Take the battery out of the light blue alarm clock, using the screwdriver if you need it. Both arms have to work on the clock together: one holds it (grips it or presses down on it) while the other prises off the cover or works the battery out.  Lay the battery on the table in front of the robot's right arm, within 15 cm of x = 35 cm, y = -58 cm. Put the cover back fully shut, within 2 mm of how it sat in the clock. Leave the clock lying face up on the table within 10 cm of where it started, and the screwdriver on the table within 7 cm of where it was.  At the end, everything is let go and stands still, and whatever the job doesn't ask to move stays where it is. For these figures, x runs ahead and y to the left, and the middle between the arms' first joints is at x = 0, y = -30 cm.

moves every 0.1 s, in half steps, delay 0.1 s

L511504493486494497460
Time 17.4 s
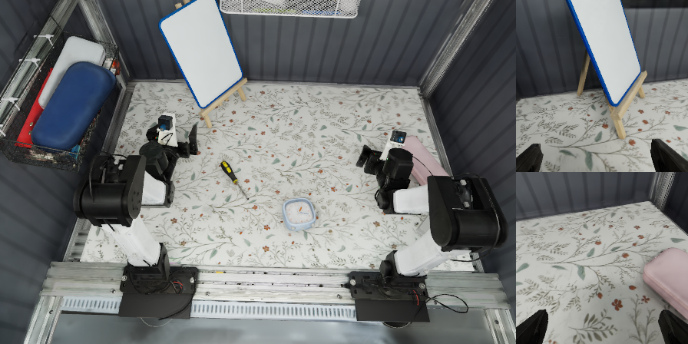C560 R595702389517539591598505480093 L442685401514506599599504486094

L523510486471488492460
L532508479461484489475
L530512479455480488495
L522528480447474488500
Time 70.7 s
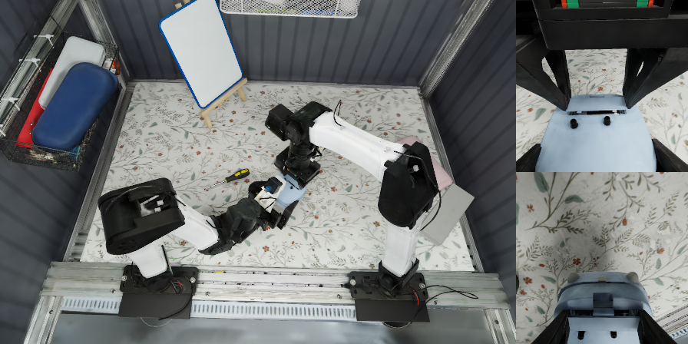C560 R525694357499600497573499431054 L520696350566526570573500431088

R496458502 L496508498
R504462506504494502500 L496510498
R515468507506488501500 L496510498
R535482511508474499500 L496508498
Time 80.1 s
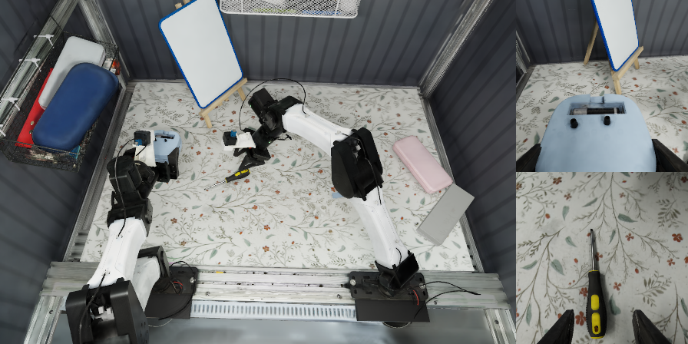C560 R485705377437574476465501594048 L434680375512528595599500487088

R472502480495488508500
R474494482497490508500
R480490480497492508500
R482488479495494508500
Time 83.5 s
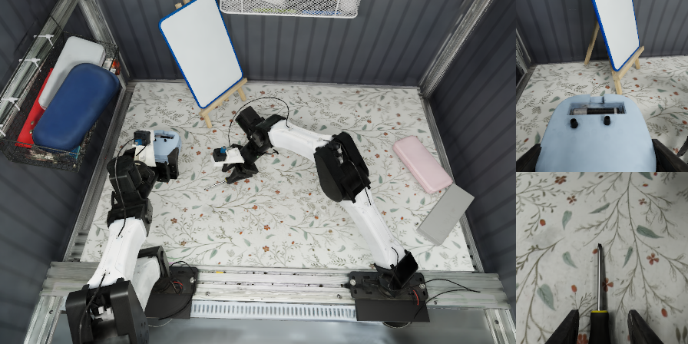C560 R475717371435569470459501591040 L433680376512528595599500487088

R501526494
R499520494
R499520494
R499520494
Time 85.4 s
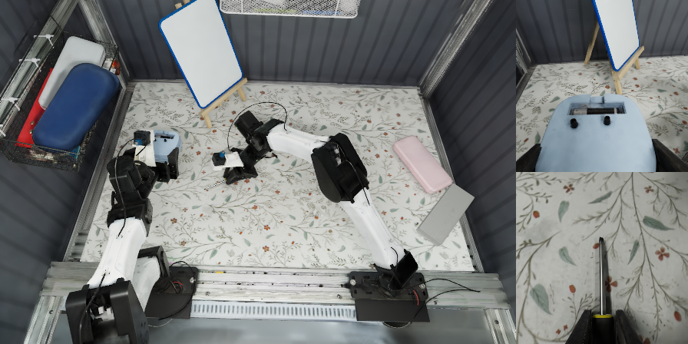C560 R475720370436571470460502591018 L433680376512528595599500487088

hold
hold
hold
R498498502500500500514
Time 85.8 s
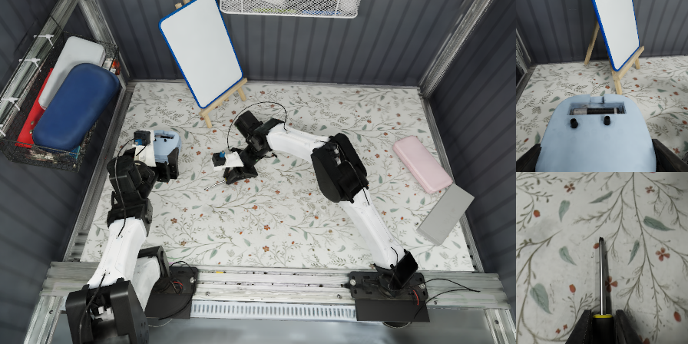C560 R475720370436571470459501591018 L433680376512528595599500487088

R498498502500502500509
R498498500500502502508
hold
hold
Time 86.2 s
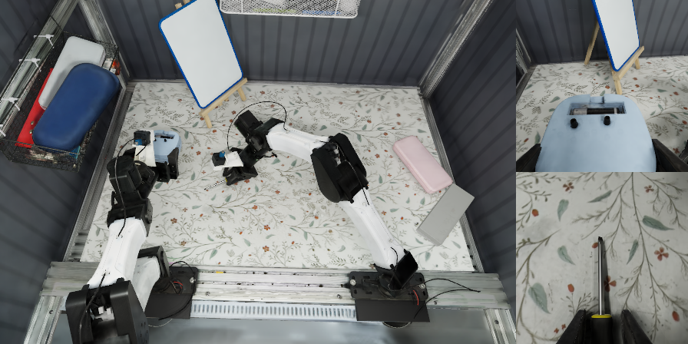C560 R475720371437571471459501591028 L433680376512528595599500487088

hold
R497496494
R495494492
R497496494
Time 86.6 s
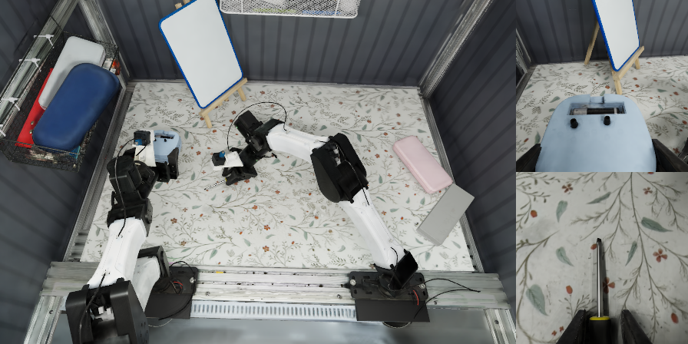C560 R475721371436571471459500591028 L433680376512528595599500487088

R497496492
R497496492
R497496492
R499496494
R499496494
R499496494
R499496494
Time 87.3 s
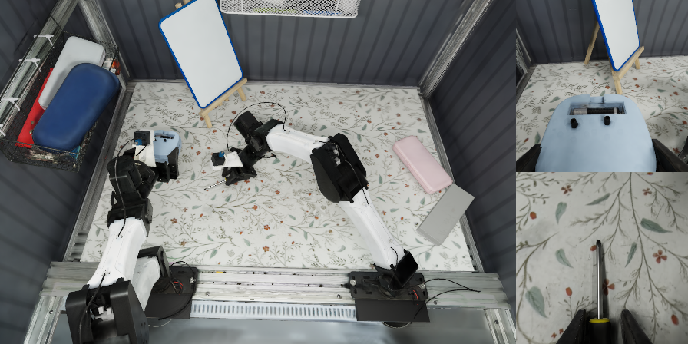C560 R474720371435571471459501591028 L433680376512528595599500487088

R500496496
R500496498
R502496500
R502496500
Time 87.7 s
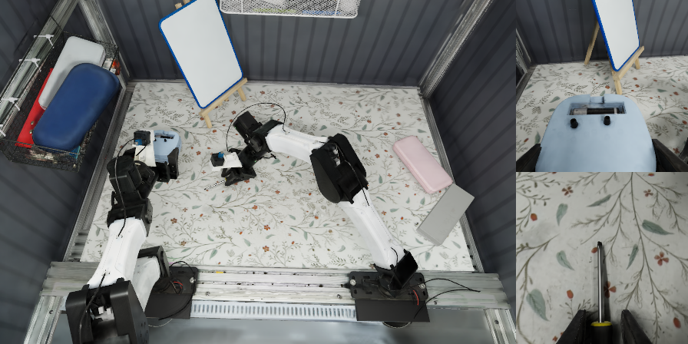C560 R474720370435571471459501591028 L433680376512528595599500487088

R502496500
R502496500
R502496500
R502496500
R502496502
R500496502
R500496502
R500496502
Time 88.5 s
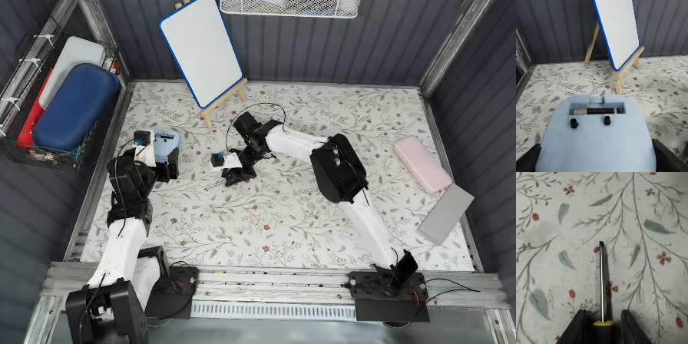C560 R474720370436571471459501591028 L433680375512528595599500487088

R500496502502500500473
R498496504502500500473
R498498504500500500484
R496496504500498502484
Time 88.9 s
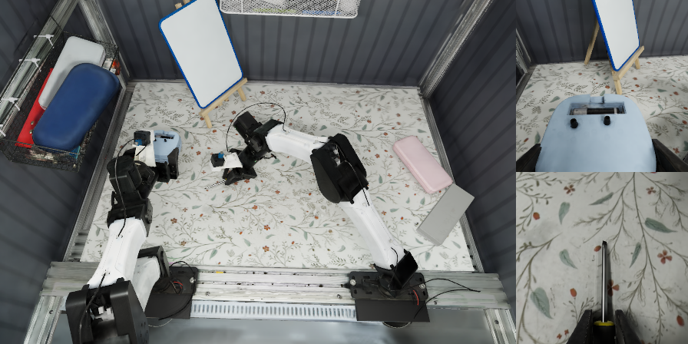C560 R474720370437571471460502591017 L433680375512528595599500487088

R496496504502498502484
R494496504
R493498507
R493496507
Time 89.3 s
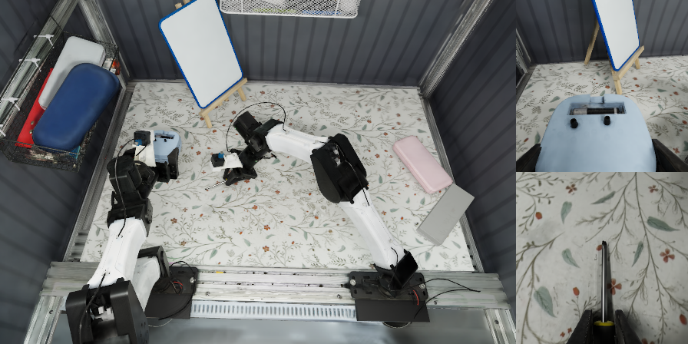C560 R475720369437572470460503591017 L433680375512528595599500487088

R495498506
R496502502
R500506500
R500506498
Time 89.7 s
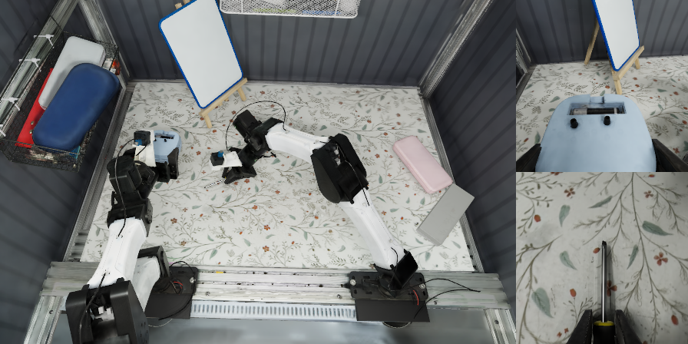C560 R474719370437572471459501591017 L433680375512528595599500487088

R500506500
R500506498
R500506498
R500506500
R500506498
R502506498
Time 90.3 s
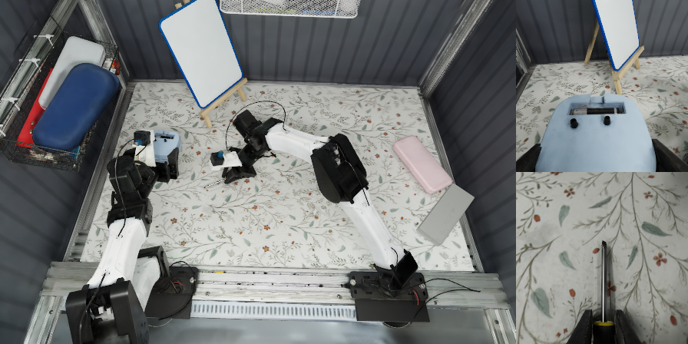C560 R474719370436571471459500591017 L433680375512528595599500487088

R504484498
R508460497498502498490
R528438494499508492490
R544416492503512488490
R544412496507514489490
R556404499511518485490
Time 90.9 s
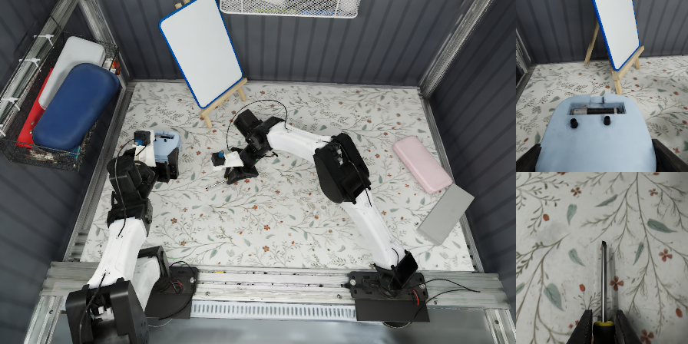C560 R477716368439573471460503592017 L433680375512528595599500487088

R568414500510522481490
R582426495508526475490
R588428493508526473490 L527504492503506508490
R590428496510528473490 L557510483507512515490
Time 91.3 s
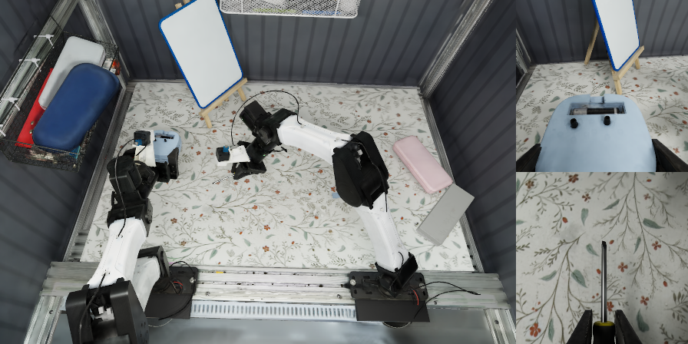C560 R484705366442579478466501594017 L434680375512528595599500487088

R594428498512530473490 L576514475510514523490
R574446500508524479490 L547508484510506519490
R574450498508524477490 L537506487510502521490
R576454496508526475490 L537506487512500523490
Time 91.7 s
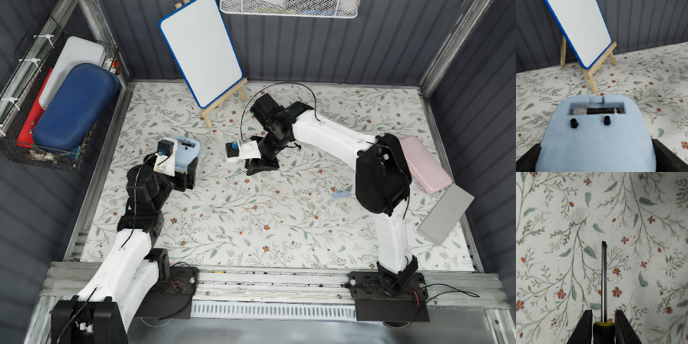C560 R493696365449585487474499597017 L447683371522526594596508475088

R588450491508528473490 L561510481514506527490
R574452492506524479490 L537504487512500523490
R574450492508524479490 L531500491514496523490
R577456489508526477490 L535500491516496525490
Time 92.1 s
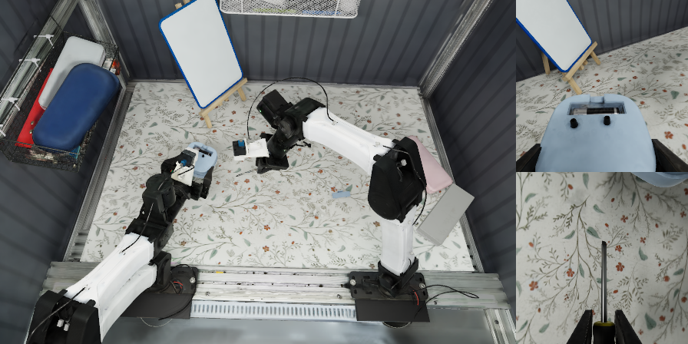C560 R501690363456590494482498598017 L459685367528524593593519467088

R587456483510528473490 L557506485516504527490
R573462486508524477490 L533506491512498521490
R573460484510524477490 L530500495516496521490
R575466482510526475490 L540494493518496521490
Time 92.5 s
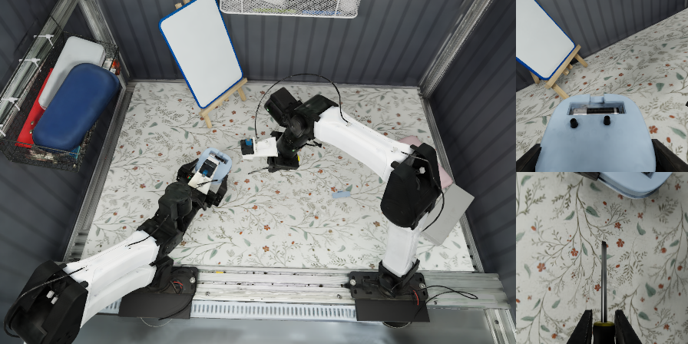C560 R509685362465594501491495599017 L469688364532524592587531462088

R584464477510528473490 L561496485520504522490
R569468480508524479490 L538496493516500519490
R568468476510524477490 L534490495517496517490
R570472472510524475490 L542482494521498514490
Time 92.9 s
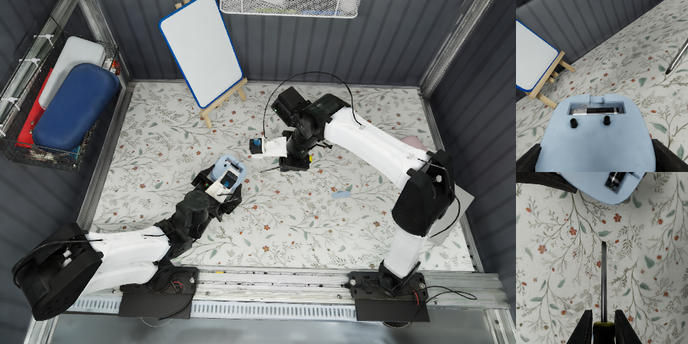C560 R517682360474596507500492600017 L479691360536524590580543457088

R577472465512526471490 L567494486520504520490
R564474472510522477490 L546488496517500515490
R568472474510524477490 L548472502521500510490
R572474474512526475490 L558468499523500510490
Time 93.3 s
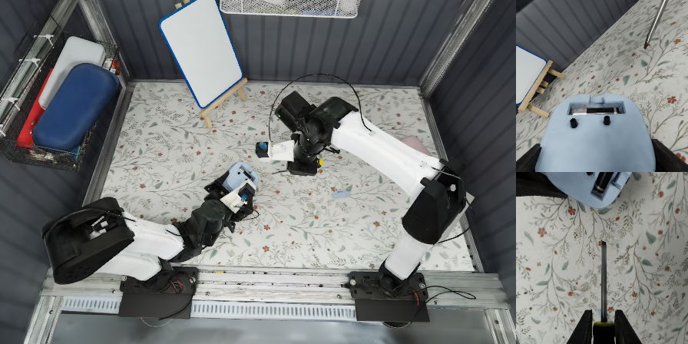C560 R524679356485598512507489599017 L488695356539524589571554455088

R580474467512528473490 L577482489519506516490
R566474472510522477490 L556486495515502513490
R564474474512522479490 L550488498515502513490
R564476476512522477490 L556494495515502517490
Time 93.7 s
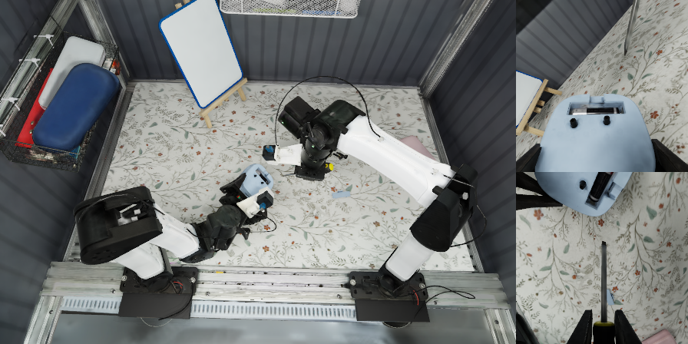C560 R530677352495599516514485598017 L499695353543520588564562454088

R568476472512524475490 L577504485516508523490
R558476477510520479490 L557500491513506517490
R551480482511518483490 L552500494513504517490
R545484484511514485490 L548500494513502517490
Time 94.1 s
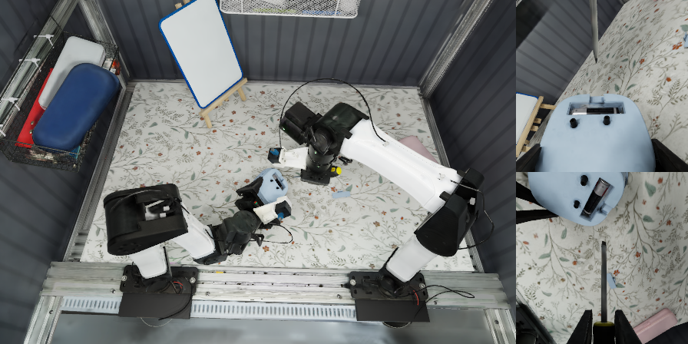C560 R535675349504598519520481596017 L510696350547519586554571454088

R539486485511514485490 L557504491512504519490
R535486487509512487490 L551506492509504517490
R533486489509512487490 L538508497509502515490
R524490494509510489490 L520510500507498513490
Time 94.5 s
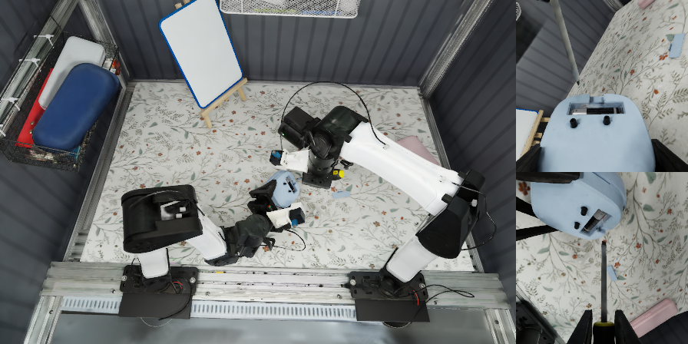C560 R537675348509598520523478595017 L519696348551518584547576456088

R516492495509508489490 L508510503505498512490
R512494495507508491490 L503502506503496506490
R510496499505508492490 L503500506502496504490
R508498501505506492490 L503500506502496504490
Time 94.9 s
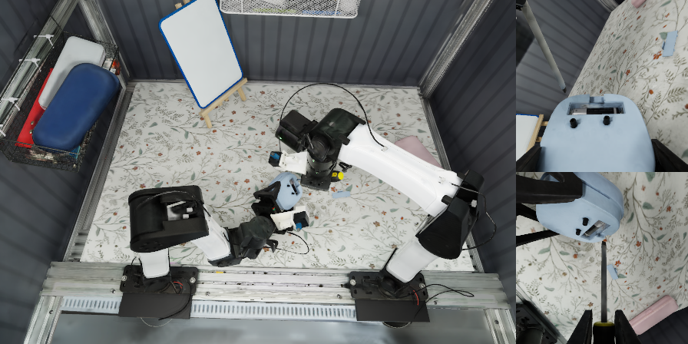C560 R536675347510597521524477594017 L520697347551519584544579456088

R504500504505506492490 L503500506502494504490
R498500504505504492490 L503502506
R501496506507506493490 L500506504
R505492508507506493490 L498508500
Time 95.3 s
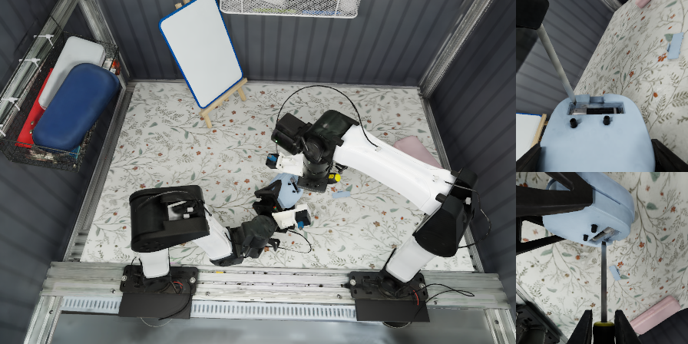C560 R535677346511597520524478594017 L521696348549517585545579458088

R511490509508506495490 L498508500
R513488509510504495490 L498506500
R513488507507504493490
R513488509507504493490
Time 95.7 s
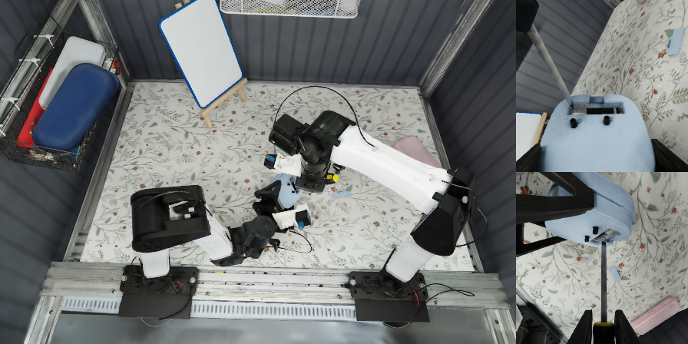C560 R534677346512597521525477594017 L520697348548518586544580458088

R513490507508504495490
R510494503504502496490
R508498499
R506498497
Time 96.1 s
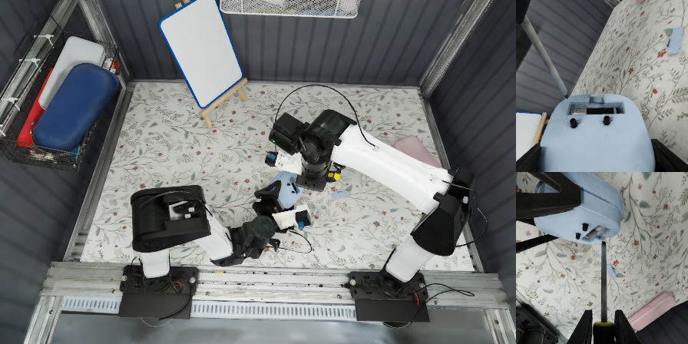C560 R535676347514596523525474593017 L520697348548518586544580458088

R504498498
hold
hold
hold
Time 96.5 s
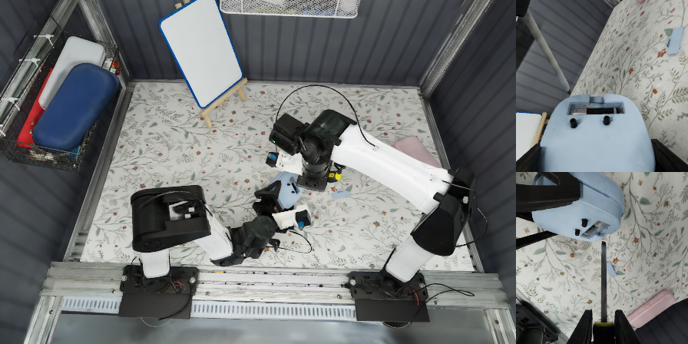C560 R536676347515596523525474593017 L520697348548518586543580458088

R492504503
R486508505
R483514508
R477518510
R479516510
R481514512
R483510511
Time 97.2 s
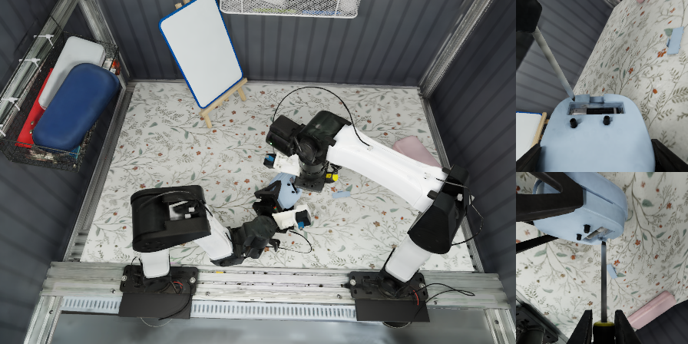C560 R534677348516596522525474593017 L520697348548518586543580458088

R483510511
R481510514
R481506514
R481502512
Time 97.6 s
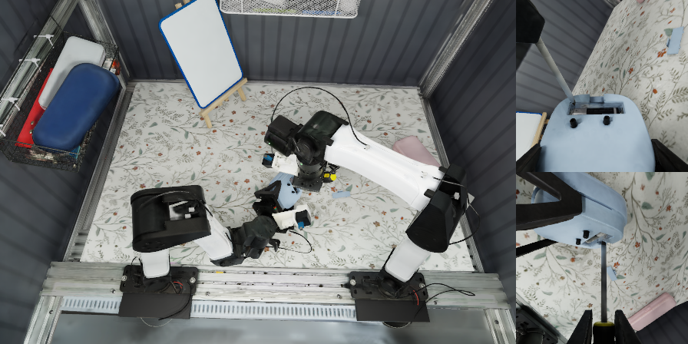C560 R533678348516596523525474593017 L520697348548518586543580458088

R483500511
R485500509
R489502507
R490506505
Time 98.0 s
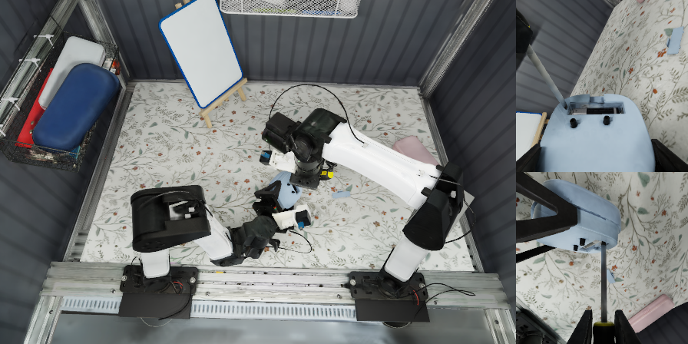C560 R532677350515596524525473593017 L520697348548518586543580458088

R492506505
R492506505
R492506505
R492506505
R492506505
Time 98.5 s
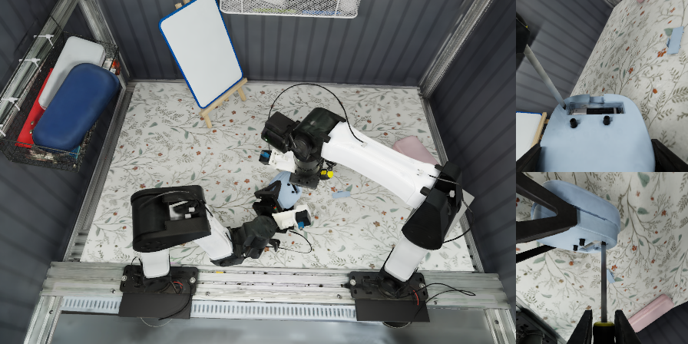C560 R532677350515596523525474593017 L520697348548519586543580458088

R492506503
R494504503
R494502503 L502496498
R496502502 L502496498
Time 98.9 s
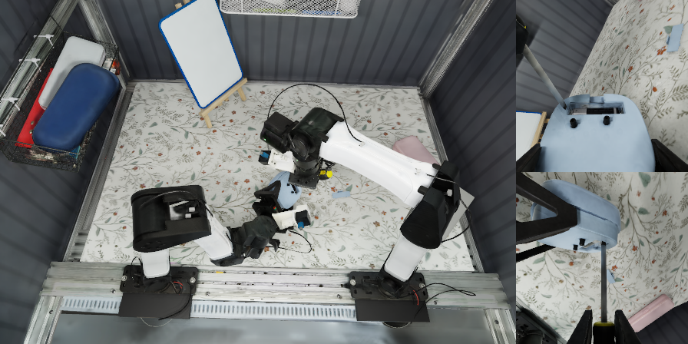C560 R531678350516596523525474593017 L520698348548519586543580458088

R496502500 L502496498
L502496498
L502496498
L502496498
R496504500 L502496498
R496506500 L502496498
R496508500 L502496498
R498512500 L504496498
R498512500 L504494500
R500512500 L504496498
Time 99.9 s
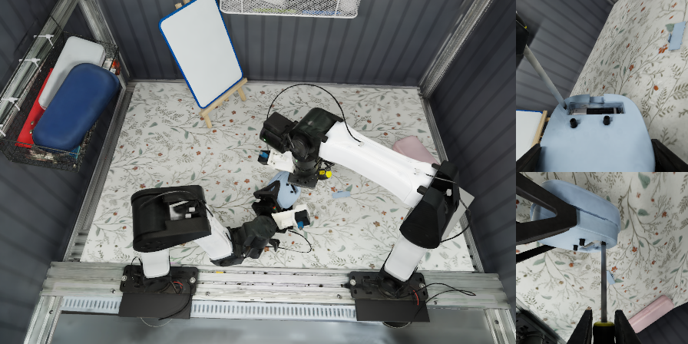C560 R531678350515596523525474593017 L520698349547519586543580459088

R500512498 L504494498
R500512498 L504494498
R500512498 L504494498
R500510500 L506494497
R502508496 L504496500
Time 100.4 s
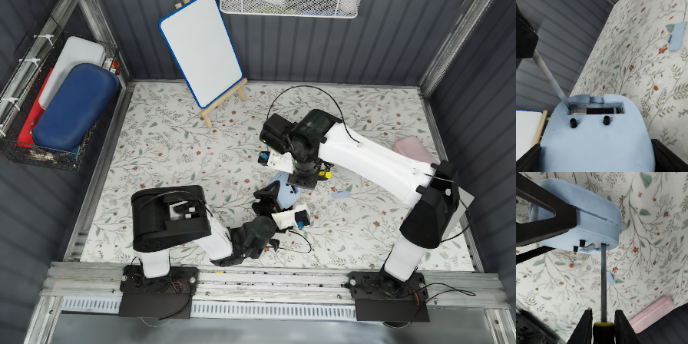C560 R531679350516596523525474593017 L520698348547519586544580459088

R505506494
R509508491
R513504489 L502496502
R513500489 L502492502
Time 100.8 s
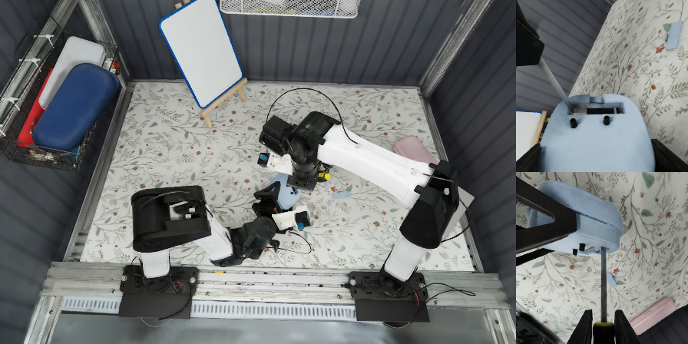C560 R531681350516596523525474593017 L520699348548520586542581458088

R511496489 L502490504
R511496491 L500490504
R511496491 L500490504
R511496491 L500490504
R511496491 L500490504
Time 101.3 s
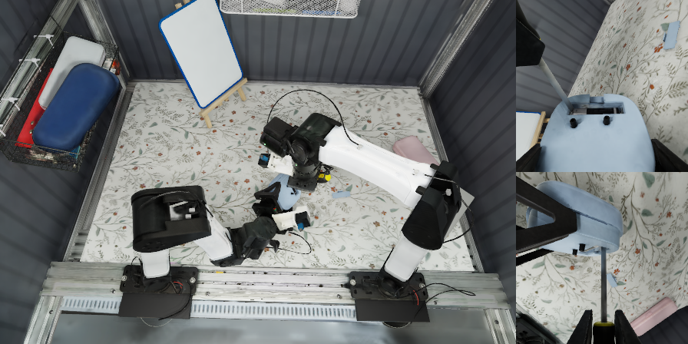C560 R531681350515596523525473593017 L520699348548520585541581458088

R509496491 L500490504
R507496491 L500492504
R505500494 L500494502
R505500494
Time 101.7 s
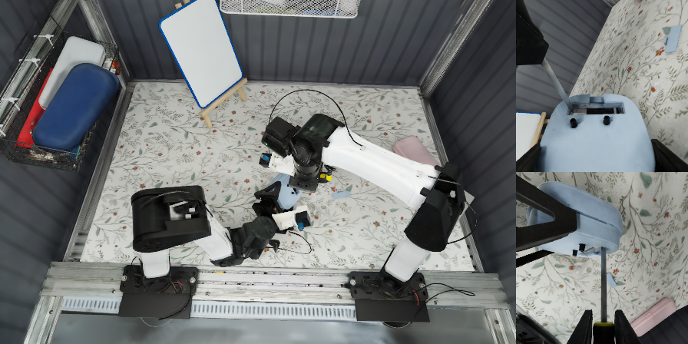C560 R531680350514596524526473593017 L520698348548519585543580458088

R506500496
R506500496 L498498502
R506500496
R506500496
R506500496
R504500496
R504500496
R504500496
R504500498
R504500498
R504500498
R504500498
R504500498
R504500498
R504500498
R506500496
R507498493
R507498493
R507500493
R505500494
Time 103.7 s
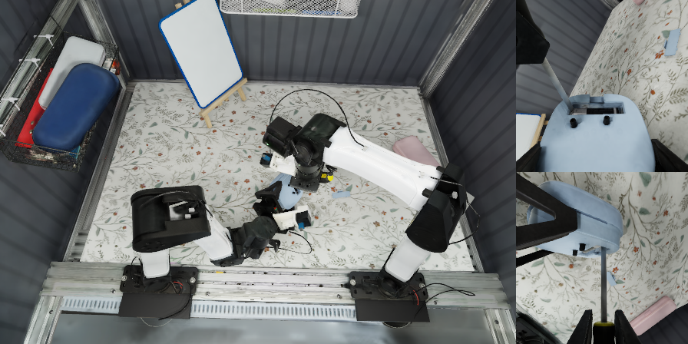C560 R532680349514596525526472593017 L521697348549518585543580458088

R505502494 L496504502
R505502494 L496504500
R505502494 L498504500
R503502494
R504502496 L496504502
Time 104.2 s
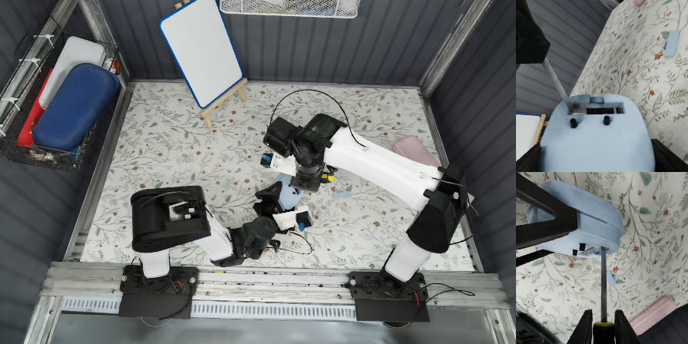C560 R532680349514596525526472593017 L521697347549518585543580458088

R504502496 L496502502
R504502496 L496502502
R504502496 L496502502
R504502498 L496502502
R502502498 L496502502
R502502498 L496504502
R502502498 L496502502
R502502498 L498502502
R502502498 L496502502
hold
R504502496
R506500496
R504500496
R504500496
R504500496
R504500496
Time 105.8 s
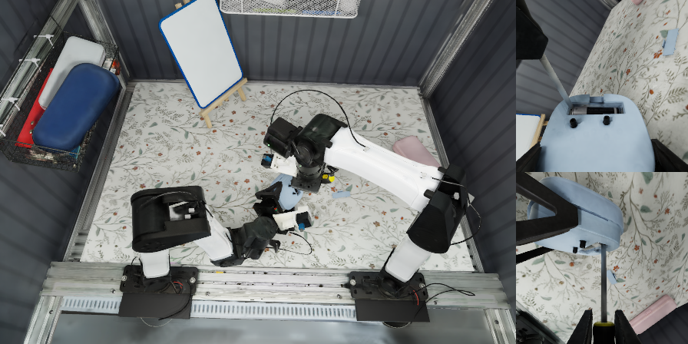C560 R533680349515596524525473593017 L521698347549519585542580457088

hold
hold
hold
hold
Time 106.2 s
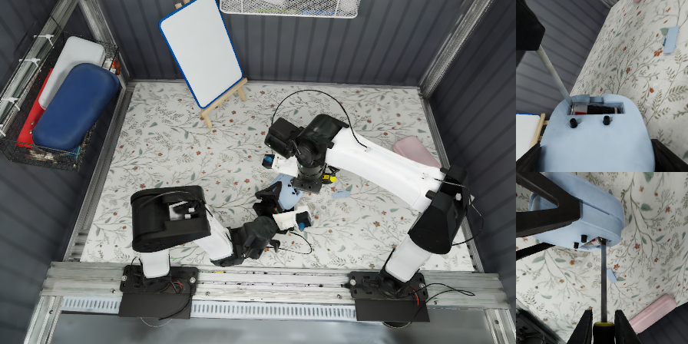C560 R534679348515596524525473593017 L521698348549519585542580457088

R496502502 L502496498
R496502502 L502496498
R496502502 L502496498
R498500502 L502496500
R498498500 L502496500
L502496500
L502496500
L502496500
L502496500
L502496500
L502496500
L502496500
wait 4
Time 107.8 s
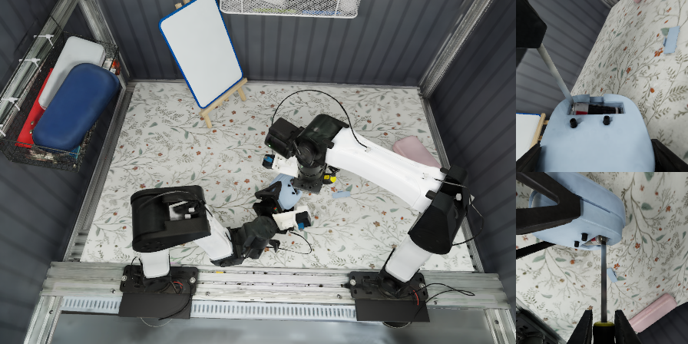C560 R534679348515596524525473593017 L521698348549519585542580458088

hold
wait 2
R500498500
R502496498
R502498498
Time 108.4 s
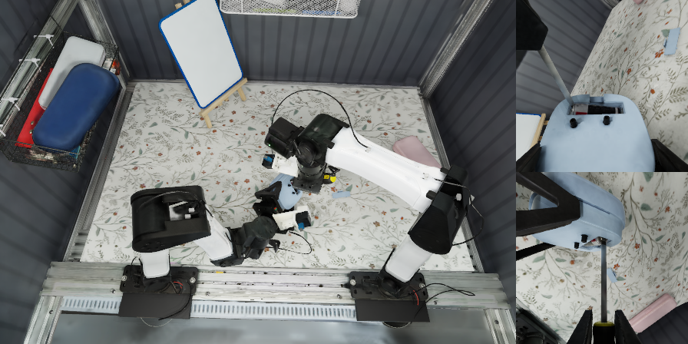C560 R533679348515596524526473593017 L521697348549519585543580458088

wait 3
R502498498
R504496498
R504496498
R504496498
R504496498
R504496498
R502496498
hold
hold
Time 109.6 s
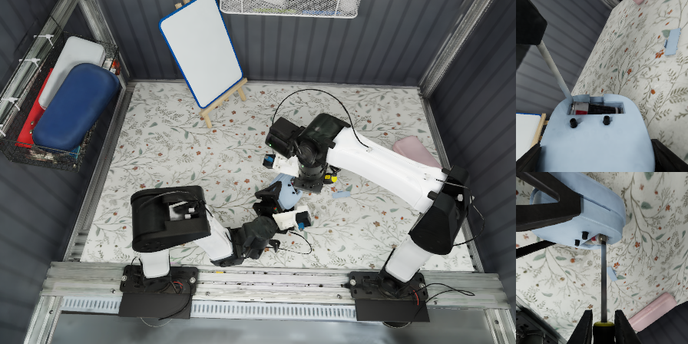C560 R534678348515596524525473593017 L521697348549519585543580458088

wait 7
R498498502
R498494502
R498494502
R498496500
hold
